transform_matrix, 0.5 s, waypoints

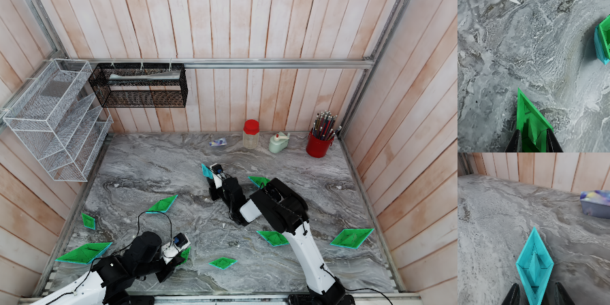R 467 42 27, 82 51 -25, 53 -85 -1, 32. L 143 138 35, 38 -56 -73, -83 -55 -1, 18. Camera -141 -28 901, 65 0 -76, -1 -100 -1
right matrix: 0.217 0.529 0.820 0.467 0.122 -0.848 0.515 0.042 0.968 -0.011 -0.249 0.027; gripper: 0.032
left matrix: 0.400 -0.834 0.381 0.143 -0.616 -0.552 -0.562 0.138 0.679 -0.010 -0.734 0.035; gripper: 0.018

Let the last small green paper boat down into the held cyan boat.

right matrix: 0.210 0.528 0.823 0.466 0.124 -0.849 0.513 0.043 0.970 -0.006 -0.244 0.028; gripper: 0.015
left matrix: 0.404 -0.832 0.380 0.143 -0.617 -0.555 -0.559 0.138 0.676 -0.009 -0.737 0.036; gripper: 0.017
